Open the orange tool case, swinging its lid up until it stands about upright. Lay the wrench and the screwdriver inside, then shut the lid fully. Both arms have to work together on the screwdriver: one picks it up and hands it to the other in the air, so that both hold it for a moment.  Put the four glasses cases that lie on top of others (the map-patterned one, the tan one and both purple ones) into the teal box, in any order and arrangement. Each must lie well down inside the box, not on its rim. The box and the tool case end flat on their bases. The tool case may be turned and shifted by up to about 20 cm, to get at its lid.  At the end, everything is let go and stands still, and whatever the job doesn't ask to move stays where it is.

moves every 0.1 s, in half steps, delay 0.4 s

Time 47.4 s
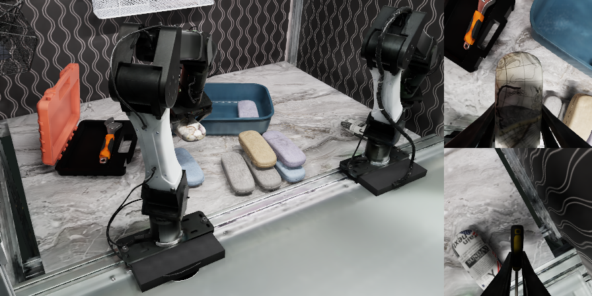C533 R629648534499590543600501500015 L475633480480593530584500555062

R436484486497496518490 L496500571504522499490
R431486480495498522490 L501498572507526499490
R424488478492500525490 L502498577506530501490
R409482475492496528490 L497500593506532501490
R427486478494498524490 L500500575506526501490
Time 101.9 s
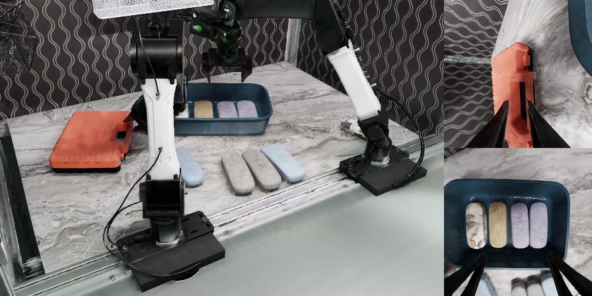C533 R502626538499592539600499505094 L435650508428558538561579496033

L510448468499494506500
L482418450498494504500
L460392440502494506500
L441396427501496502540
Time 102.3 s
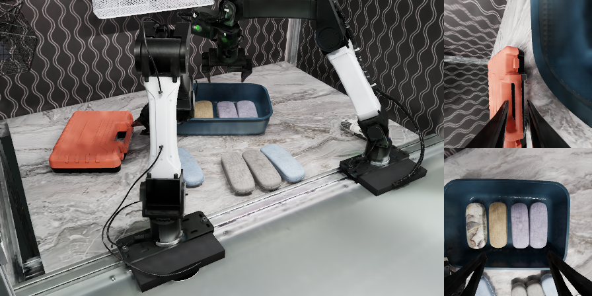C533 R502626538499592539600499505094 L440652509427555540560580498033

L427424410493496498540
L435462406484502487540
L451484416482506479523
L468496430484510474514
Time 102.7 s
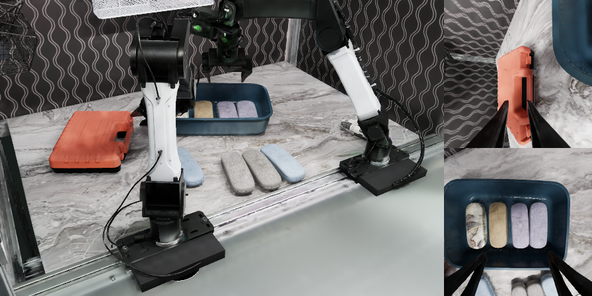C533 R502626538499592539600499505094 L439639505426553541559580503042

L489510449485510479500
L497512459486512480500
L497508466489510481500
L493498467493508482500
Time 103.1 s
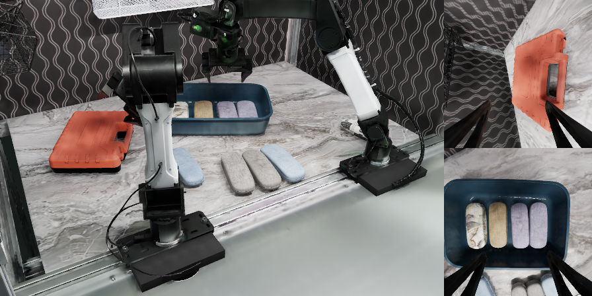C533 R502626538499592539600499505094 L426627492428558538565575507094

L491488471497506484500
L496486477498508488500
L497488481498508488500
L497490481498506491500
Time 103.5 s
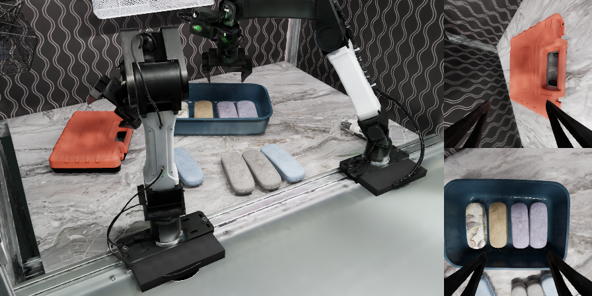C533 R502626538499592539600499505094 L424629487436567537573568502094

L497488481498506491500
L497486481499506493500
L498486486501506494500
L502488490
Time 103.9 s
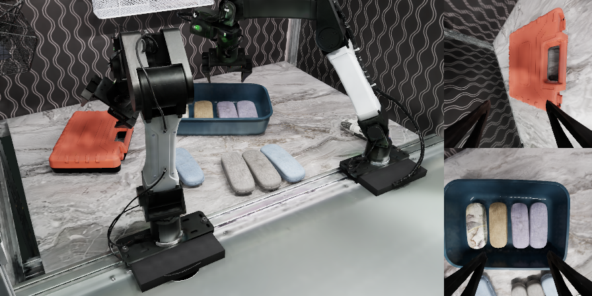C533 R502626538499592539600500505094 L422628484441571537577563502094

L503490495
L503492495
L502490496
L501488494
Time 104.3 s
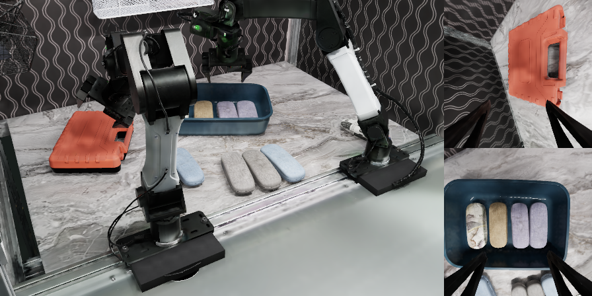C533 R502626538499592539600500505094 L421627483443574537580561501094

L501490494
L499494496
hold
hold
